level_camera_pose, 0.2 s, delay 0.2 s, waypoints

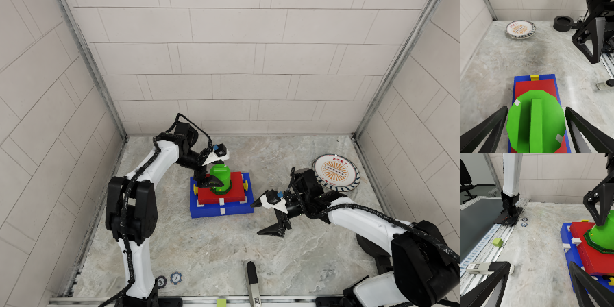R 91 715 347, -92 37 -15, -16 1 99, 88. L -30 708 514, 78 62 1, 2 0 -100, 88. Camera 886, 1 76 65, 100 -1 0
R523679337408537485484501599088 L492677379578562501502500400088

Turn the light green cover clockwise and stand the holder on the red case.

R523679337409538485484501599088 L488669375579562501502499400090
